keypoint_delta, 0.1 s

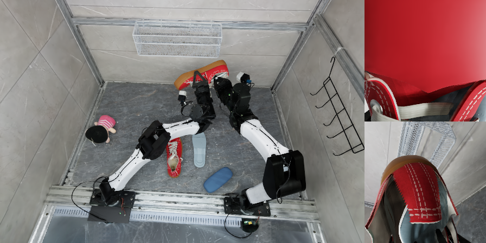R 152 601 625, -35 4 94, 36 93 9, 19. L 72 614 656, -24 -38 89, -21 -88 -43, 86. Camera 938, 0 83 56, 100 0 0

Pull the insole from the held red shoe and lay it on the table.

R496487499516534507513526496 L501500500514537520494467483
